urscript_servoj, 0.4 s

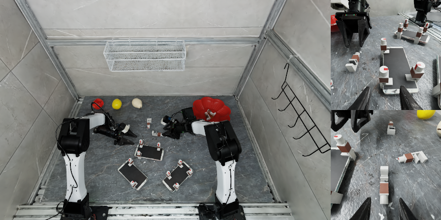R joints 16 120 70 -6 -50 -48, 413 -54 48, 14 84 -53, 99 -17 0, 39. L joints -4 131 87 -72 71 117, 349 122 68, -21 -93 -30, -98 22 0, 39. Camera -122 -57 879, 65 0 -76, -1 -100 0
servoj([0.2845, 2.0921, 1.2268, -0.0990, -0.8718, -0.8442]) # right
rq_move(147) # right
servoj([-0.0731, 2.2919, 1.5203, -1.2558, 1.2313, 2.0460]) # left
rq_move(147) # left

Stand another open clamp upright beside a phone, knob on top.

servoj([0.3160, 2.1466, 1.2328, 0.0152, -0.8500, -0.8115]) # right
rq_move(146) # right
servoj([-0.0731, 2.2903, 1.5203, -1.2558, 1.2296, 2.0460]) # left
rq_move(145) # left
